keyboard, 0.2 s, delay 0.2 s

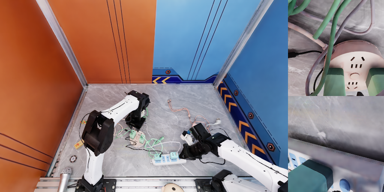R 202 737 191, -52 85 -7, 85 53 2, 0. L -58 707 342, -8 98 -19, 91 0 -42, 43. Camera 793, 0 76 65, 100 0 0

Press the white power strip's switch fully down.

L> a7 r21 w6 i4 l2
